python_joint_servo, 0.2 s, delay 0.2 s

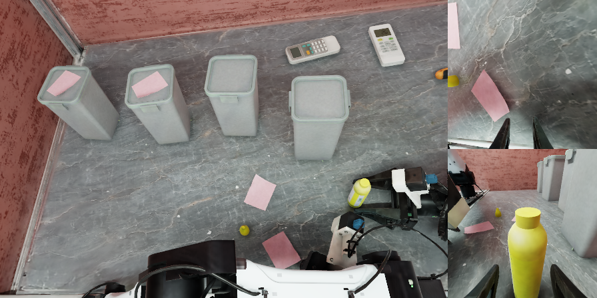R joints 0 121 21 66 -84 -33, 248 -140 36, 9 99 -8, 100 -9 -1, 56. L joints -83 129 97 -76 -23 -66, 110 -42 26, 36 33 -87, -26 -86 -43, 22. Camera 8 4 697, 46 18 -87, 8 -98 -16
right.servo_j([-0.004, 2.109, 0.367, 1.149, -1.470, -0.579])
right.gripper.move(0.056)
left.servo_j([-1.444, 2.247, 1.694, -1.324, -0.405, -1.159])
left.gripper.move(0.022)

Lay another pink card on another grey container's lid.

left.servo_j([-1.438, 2.220, 1.695, -1.353, -0.432, -1.161])
